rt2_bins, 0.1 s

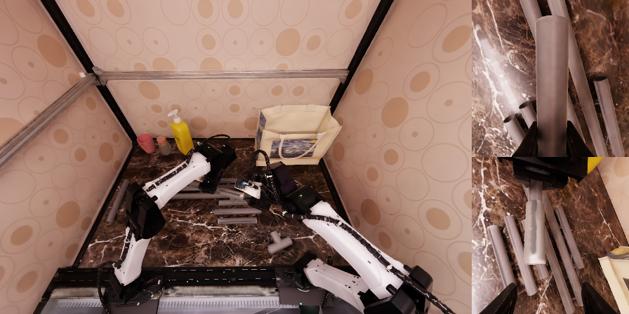R 261 -131 202, 50 46 -73, 86 -36 36, 66. L 328 36 132, 12 18 -98, 93 -37 5, 26. Camera -55 -51 795, 64 -4 -77, -6 -100 1

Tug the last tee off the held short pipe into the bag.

0 127 129 127 128 128 130 76 128 128 128 128 128 128 255
